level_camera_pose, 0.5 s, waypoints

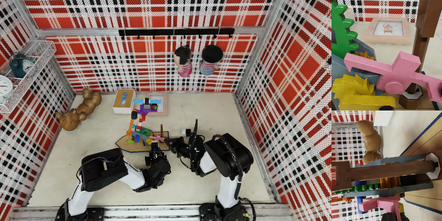R -2 786 452, -81 20 55, 17 98 -11, 0. L -55 809 433, -5 17 98, 100 -1 6, 13. Camera 879, 0 77 64, 100 1 0
R500696363419520555517598489000 L486702358495517598600499506013

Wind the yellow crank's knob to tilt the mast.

R500696363418521554517598488000 L486703358495517598600500506011
